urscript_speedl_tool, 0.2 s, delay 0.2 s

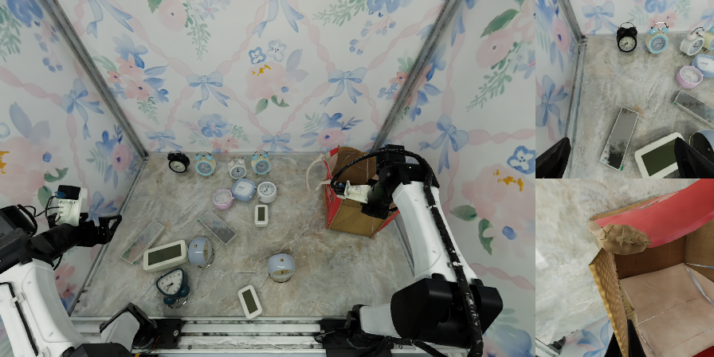R 311 579 358, 10 95 29, 33 -31 89, 3. L -457 535 290, 6 60 80, 100 0 -7, 92. Camera 796, 0 78 63, 100 0 0

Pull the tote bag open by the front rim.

speedl(in_tool([-0.001, -0.003, 0.002, 0.01, -0.01, -0.01]), a=5) # right
rq_move(255) # right
speedl(in_tool([0.000, 0.000, 0.000, 0.00, 0.00, 0.00]), a=5) # left
rq_move(0) # left
